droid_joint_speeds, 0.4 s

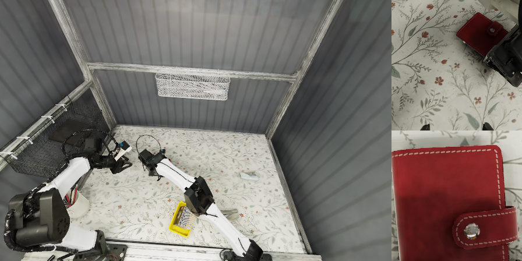R joints 53 158 151 -67 21 50, 390 122 16, 42 -2 -91, 1 -100 2, 80. L joints 12 86 61 -36 36 48, 361 284 140, 49 -49 -72, -71 -71 0, 40. Camera -78 -69 843, 70 1 -71, 5 -100 3

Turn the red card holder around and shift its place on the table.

[0.00, 0.01, 0.02, -0.01, 0.00, 0.00, 0.24, 0.00, 0.00, 0.00, 0.00, 0.00, 0.00, 0.58]
